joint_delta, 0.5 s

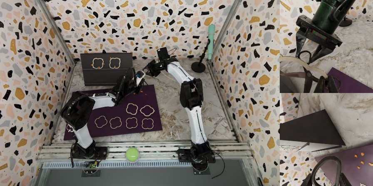R joints 21 137 124 -39 -35 71, 523 -13 149, 29 70 -65, -50 -47 -73, 39. L joints -33 100 53 31 7 14, 409 7 184, 73 -63 -27, -68 -70 -20, 5. Camera -199 -11 928, 56 4 -82, 3 -100 -2

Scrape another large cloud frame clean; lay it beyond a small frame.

R501497499508595498461 L501501501457451498495
